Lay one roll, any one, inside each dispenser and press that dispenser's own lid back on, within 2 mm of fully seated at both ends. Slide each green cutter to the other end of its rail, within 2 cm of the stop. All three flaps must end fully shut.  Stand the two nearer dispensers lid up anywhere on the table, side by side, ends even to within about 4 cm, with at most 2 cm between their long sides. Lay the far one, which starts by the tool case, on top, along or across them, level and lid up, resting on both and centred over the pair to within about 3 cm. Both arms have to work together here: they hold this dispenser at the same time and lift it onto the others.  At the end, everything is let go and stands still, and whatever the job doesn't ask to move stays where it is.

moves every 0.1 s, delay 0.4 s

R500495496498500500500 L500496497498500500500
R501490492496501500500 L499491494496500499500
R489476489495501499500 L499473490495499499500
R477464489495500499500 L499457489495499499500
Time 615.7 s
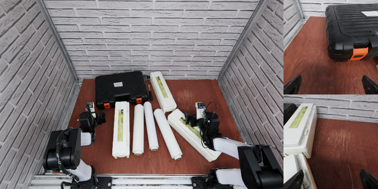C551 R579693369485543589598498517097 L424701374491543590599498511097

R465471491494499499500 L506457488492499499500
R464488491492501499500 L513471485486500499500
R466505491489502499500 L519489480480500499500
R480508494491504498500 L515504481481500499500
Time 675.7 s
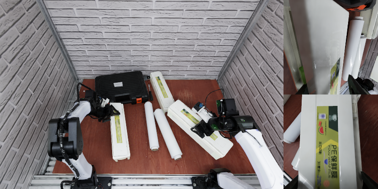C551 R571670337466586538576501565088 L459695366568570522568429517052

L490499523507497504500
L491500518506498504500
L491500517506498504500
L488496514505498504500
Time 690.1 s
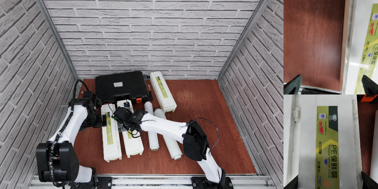C551 R481695350484588544597505525088 L433689340498600508597500523097

R503499510507504498490
R504499510507504498490
R503499509506503498490
R503500506504502498490
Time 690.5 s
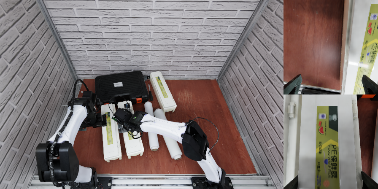C551 R481697350485588544597504525088 L433688341498600508597500523097

R503501504502501498490
R502500502
hold
hold
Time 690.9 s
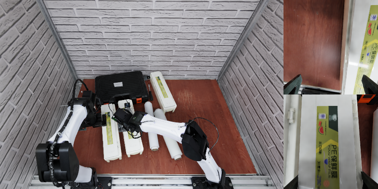C551 R482696352487586549597502522088 L433688341498600509597500523097

hold
hold
R499504500
R497508499
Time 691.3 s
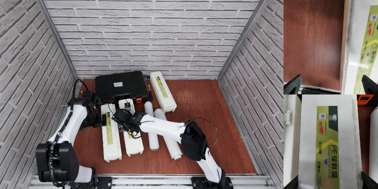C551 R482697352488586550598501522088 L433688341498600509597500523097

R497511499
R498513499
R499513499
R499512499
R498508499
R498505499
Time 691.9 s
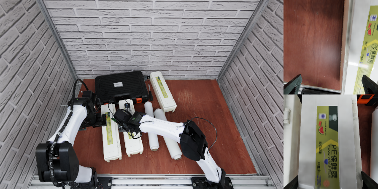C551 R482699352488586549598501522088 L433688341498600509597500523097

R498503499
R499503499
R500503498
R501503498
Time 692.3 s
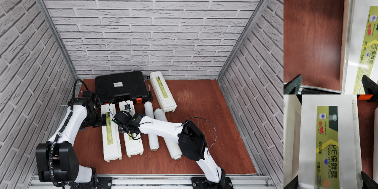C551 R482701352489586549598500522088 L433688341498600509597500523097

R502493497499500499514
R504485497498500499511
R504471493501500500509
R503458490503501501500
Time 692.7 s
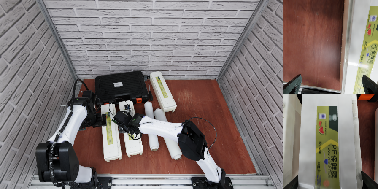C551 R482702352488586550598501522088 L433688341498600509597500523097

R504453488504501502500 L500500500500499500500
R505456476508502505500 L507500502
R509465466511502506500 L513501504
R513478459513503506500 L518501506500498500500
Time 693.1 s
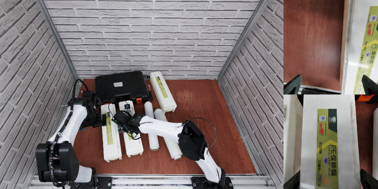C551 R482699352490586550598499522097 L433688341498600509597500523097

R511487458513503505500 L527502508
R511490463513504506500 L533502510500496500500
R513489465513504506500 L537502512500496500500
R511487477510504506500 L527503509500495500500
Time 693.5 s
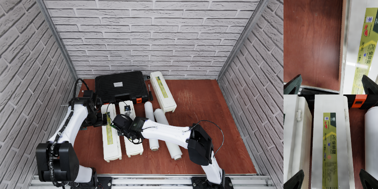C551 R484691341487580558597500523097 L436687342498600510598500522097

R511485476511504507500 L527503509500495501500
R512486473512505507500 L531503509499495501500
R516489465512504505500 L539502512499496501500
R512489473510503504500 L530503508499496501500
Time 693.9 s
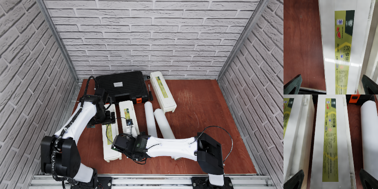C551 R486692327485573567597499523097 L447688346499599510598499521097

R512491474510504505500 L528504506499496501500
R514493473512504506500 L530503506499496501500
R516496466514503506500 L537503510499497501500
R513495474511502504500 L528504505498498501500
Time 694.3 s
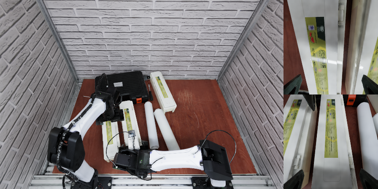C551 R488691315482564574597500524097 L459688350499599511598499521097

R510507487511503504500 L521505502497497502500
R510521497511504502500 L518504501497497502500
R510534499512503500500 L520503503497498502500
R507530497509502499500 L516504499497499502500
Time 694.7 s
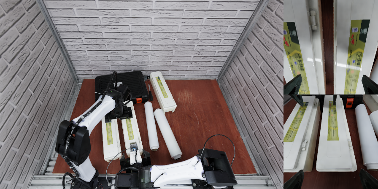C551 R489692304477555581597504525097 L470688354500599512598498521097

R504523499508501500500 L510505496497499502500
R503516503506501501500 L506505495497498503500
R504517505506501500500 L506505497497499503500
R505519504505501497500 L506505497497499502500
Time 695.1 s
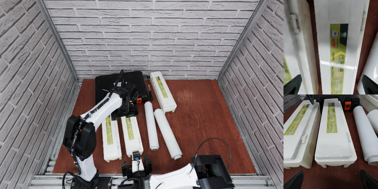C551 R491700302478546586597503523097 L476688357500599512598497522097

R505517504504500496500 L504505496497499502500
R505512503504500496500 L502505495497499502500
R507511503504500495500 L502504495498499502500
R507511503503500495500 L501505495497500502500
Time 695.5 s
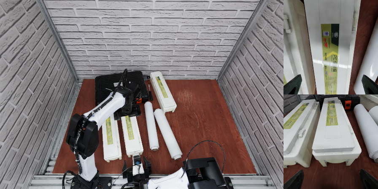C551 R490705303477541588597506522097 L479688357500599512597497522097

R509513503503500493500 L500505495497500502500
R510514503503500493500 L500505495497500502500
R509511503503500493500 L500505494497500502500
R509509503502500493500 L500504495498500502500
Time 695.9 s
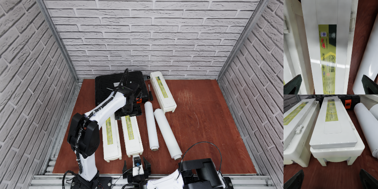C551 R490707303477539589597507522097 L479688357500599512597497523097

R508506502502500493500 L500503496
R508505502502500493500 L499502498
R508505502502500493500 L498502499
R507505502502500494500 L498502499
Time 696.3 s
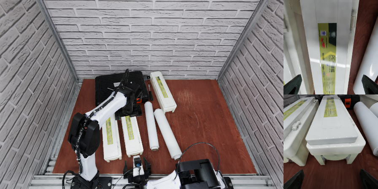C551 R490709303477538589597507522097 L479688357499599510597499522097

R506504502502500494500 L499502499
R506503502501500495500
R505502501501500496500
R503501501
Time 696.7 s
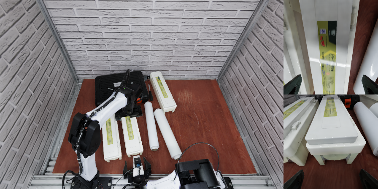C551 R491710303477538590597506522097 L479688356499599510597499523097

hold
hold
hold
hold
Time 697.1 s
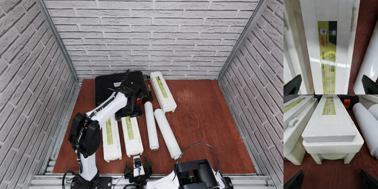C551 R492710303479538590597501522097 L479688356498599510597499523097

hold
hold
hold
R497502507 L501507502
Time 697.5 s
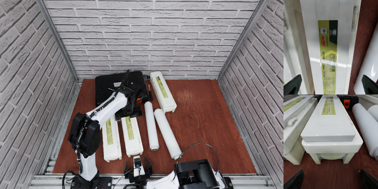C551 R492711303479538590597501522097 L479689356498600510597500523097

R494503513499500501500 L502513504501500499500
R493505519 L502521505
R492506522 L502524506
R490507521499499503500 L502524507
R489507518498498503500 L502523507503499498500
R489506514498498503500 L503518507503500498500
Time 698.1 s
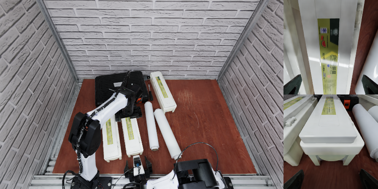C551 R492711307480537591598498522097 L479693356497600508597501523097

R489505510497498503500 L503513506
R490504505496497503500 L503506506502500499500
R492504501496497503500 L502502506
R493503498496497503500 L501499505
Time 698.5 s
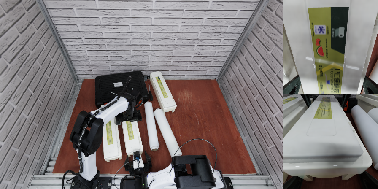C551 R492713314482536592598497520097 L479701355497600507597501523097

R493503498496498503500 L501498505
R493503498496498503500 L501497505
R494503498496498503500 L501497505
R494502498497498503473 L502497505502500498479
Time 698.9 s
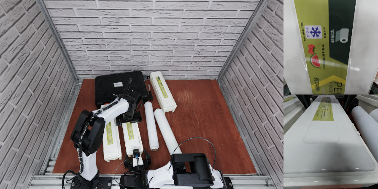C551 R492713316482536592598497520097 L479703355497600507597501523097

R496501499498499503473 L503497505502500498479
R498500500499500502485 L504495504503501493489
R498500500499500501487 L505492504504501487489
R498500500499500501487 L505489503505501481489
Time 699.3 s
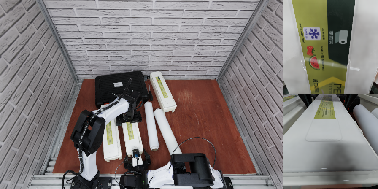C551 R490714315480538591598499522085 L479703356497600508597501523088

R498500499499500502487 L504486502506501476490
R499500499498501503490 L505486501505502478490
R499501499498501504490 L505486501504502481490
L504488501503501488490
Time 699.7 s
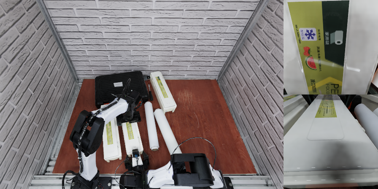C551 R490714315480537591597497523084 L478703356502600510597496524088

L502487500501501493490
L502487499501501498490
L502485498500500501490
L503483500500500504490
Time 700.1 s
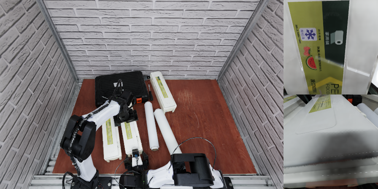C551 R490714315480538590598500522084 L478700356519597513595478523088

L502484501500500506490
L500489501500500507490
L497494500498500507490
L493495500498500507490
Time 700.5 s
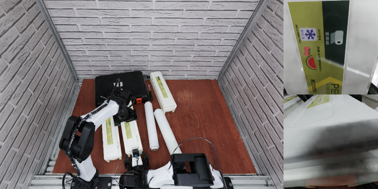C551 R490714315480538590598501521084 L478698356518597513595479523088

L491494501498500507490
R501500500 L490492501499500506490
R502501500 L489492502499500506490
R505498492500500498515 L486487500498500506490
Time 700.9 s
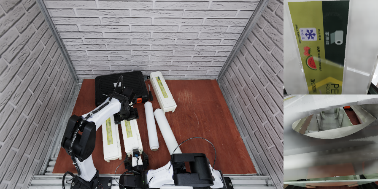C551 R490714315480538590598502521084 L478697357511599512596486523088

R507496484500500497515 L484482498498501506490
R510491475500500497512 L476474495498502506490
R508482468 L468469493498502507490
R505478476503500501500 L473473493499502505490
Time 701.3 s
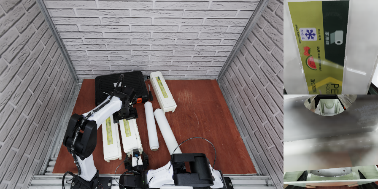C551 R490714315480538590598502521086 L475695357505599510597493523088

R504470486500501501500 L469472490500503503490
R505464495496502500500 L465472488501503501490
R503462496495501500500 L464473488502503500490
R502459501492501499500 L461477484501503500490
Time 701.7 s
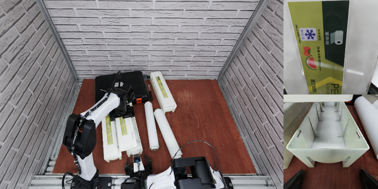C551 R492716306479543588597497524097 L468691357498600507597500524088

R504460506489500497500 L460483480500504500490
R505461509488500496500 L461486479499504500490
R507461518487500497500 L460486480499504500490
R508465522487499496500 L461485481500504499490
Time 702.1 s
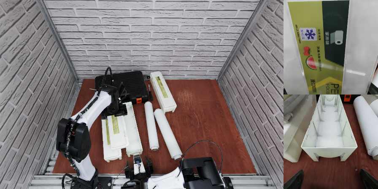C551 R493708303480550584597499523097 L457684355498600510597500524088

R508471522488498496500 L467486482500504499490
R508478528489498497500 L473488483500504498490
R509484533490498497500 L479489485500505498490
R510488536491498498500 L482491486500504498490
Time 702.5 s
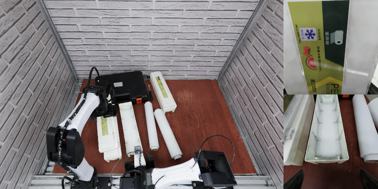C551 R495698308483564575598502520097 L443681351496600509597502525088

R510488539492498499500 L486492488500503498490
R509488539493497499500 L491492489500502497490
R509487538493497499500 L495493491501502497490
R508486539493497500500 L499493492501502497490
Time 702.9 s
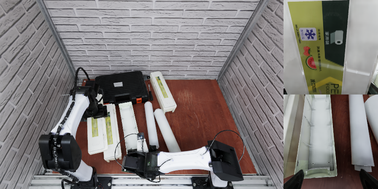C551 R500696318488575565599501517097 L433678349495599509597502525088

R508486540493497500500 L502493493502502498490
R508487539493497500500 L503494494501502498490
R509490540493497499473 L503494494501501498490
R509494538493497498473 L503495494501501497490
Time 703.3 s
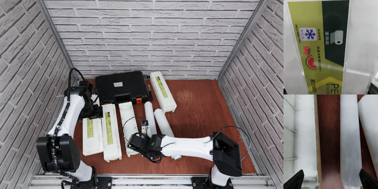C551 R506697331493583555599500513097 L430678347496600508597502525088

R509499534494497497485 L503495495501501497490
R506500523496496496500 L503495495
R504499519497497497500 L502497496
R501497518499497497500 L501499498
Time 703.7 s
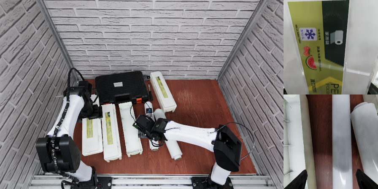C551 R510694344492588546599504510071 L430677347496600508597502524088

R502496520500498498500
R503496520500498498500
R503496517501498498500
R501496516502498498500
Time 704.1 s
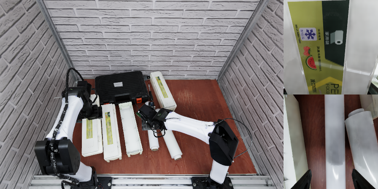C551 R513695350494592539600503510071 L430676346498600509597500523088

R500496515502498498500
R500496516502499498500
R501496517503499498500
R501496514503499498500
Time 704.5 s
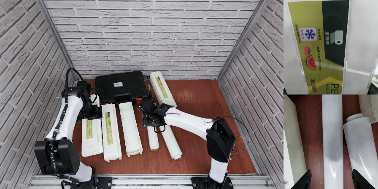C551 R515695354494593536600503508071 L430676346498600509597499523088

R500496511504498498500
R498496509504498498500
R498496509504498498500
R498496509504498498500
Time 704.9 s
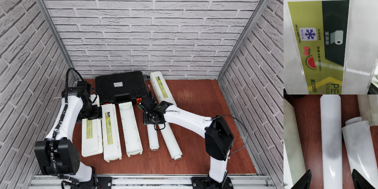C551 R515695356495594535600503507071 L430676346498600509597499523088

R498496509504498498500
R499497508504498499500
R500497507504499499500
R500498506503500499500
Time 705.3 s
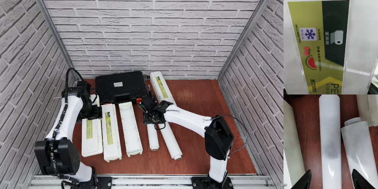C551 R515694357495594535600502508071 L430676346498600509597499523088

R501498505
R500499503
R500499502
hold
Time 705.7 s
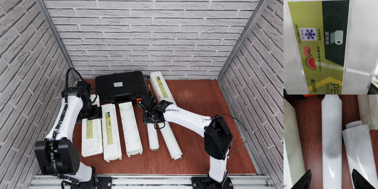C551 R515694358495593536599501510071 L430676346498600509597499523088

hold
hold
R498507501501500501500
R497513502
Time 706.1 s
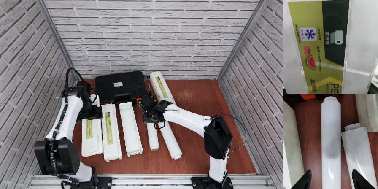C551 R515694359496593538600501510071 L430676346498600509597499523088

R498524501
R501535499
R503539497
R502535497
R501530498
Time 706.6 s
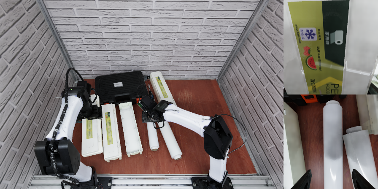C551 R513695360494591540599503510071 L430676346498600509597499523088

R501529498
R502526498
R503523496
R503515496499500499500
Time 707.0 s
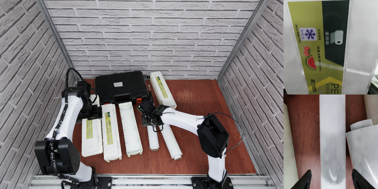C551 R514705360495592539600501510071 L430676346498600509597499523088

R503509496
R503507496
R504507496
R504507495
